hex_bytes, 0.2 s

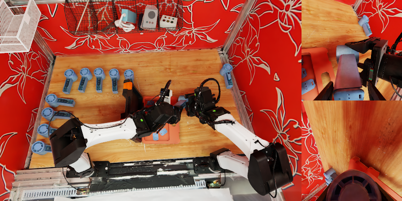R 184 787 411, -28 72 64, 13 68 -72, 59. L 116 723 343, 60 50 62, 79 -50 -36, 54. Camera 888, 0 88 47, 100 0 0

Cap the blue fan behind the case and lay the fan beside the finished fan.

8207EE8348137ED7E2D187F57FA79681C7FB8076E5
